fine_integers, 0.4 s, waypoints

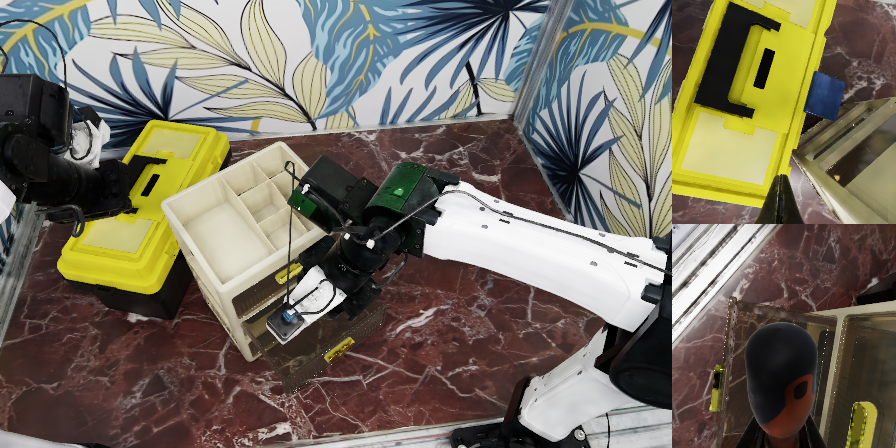R 171 -13 208, 0 44 -90, 74 60 29, 22. L 342 241 261, 45 -20 -87, -4 -98 21, 0. Camera -120 -7 774, 60 -8 -80, -13 -99 0
17130,-1299,20760,-11767,-26482,-6083,2244,34167,24118,26133,28470,89,6905,0

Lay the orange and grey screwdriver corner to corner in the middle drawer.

16307,217,21021,-9415,-26583,-7476,0,34185,24117,26141,28465,96,6914,0
